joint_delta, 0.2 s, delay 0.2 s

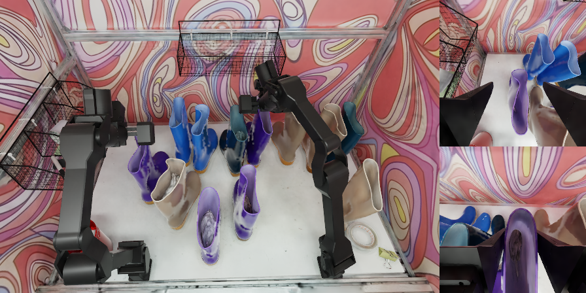R joints 25 121 134 -67 10 18, 481 -109 269, 60 10 -79, 8 -99 -6, 41. L joints 2 68 93 -70 0 0, 287 312 348, 71 1 -71, 2 -100 0, 86. Camera -208 43 874, 64 0 -77, -1 -100 -1

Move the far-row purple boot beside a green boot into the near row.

R505447465464501493459 L500500500500500500499
